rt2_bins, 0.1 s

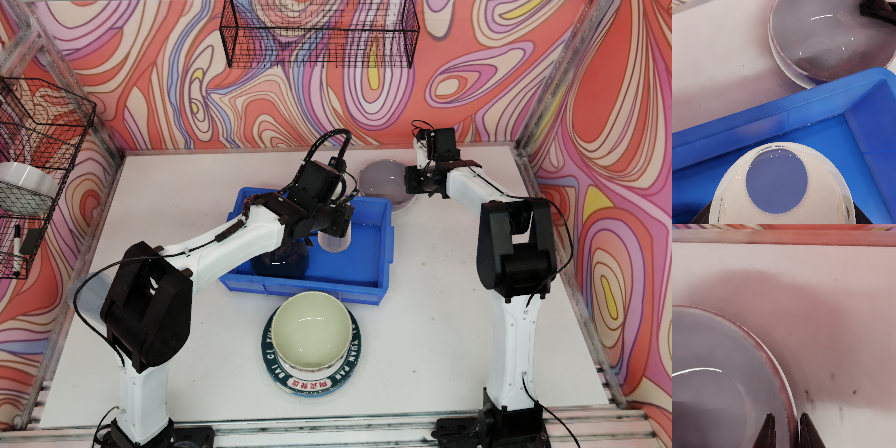R 580 -237 57, 61 15 -78, 11 -99 -10, 12. L 435 -28 131, 59 -32 -75, -45 -89 3, 64. Camera -80 -19 848, 56 -2 -83, -3 -100 0

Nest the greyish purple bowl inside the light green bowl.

0 128 128 128 128 128 127 255 128 128 128 128 127 128 10
